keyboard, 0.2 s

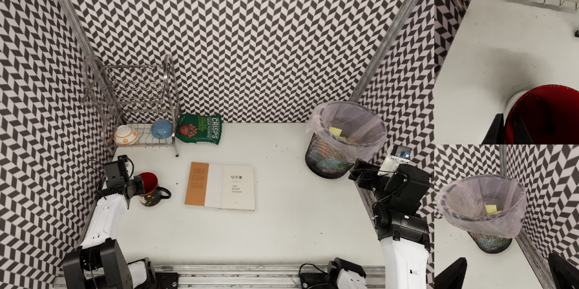R 475 572 380, 35 36 87, 93 0 -37, 90. L -326 767 434, -16 78 61, 97 0 25, 9. Camera 877, 0 77 63, 100 1 0

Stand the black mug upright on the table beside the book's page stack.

L> d2 r28 s5 k1 x9
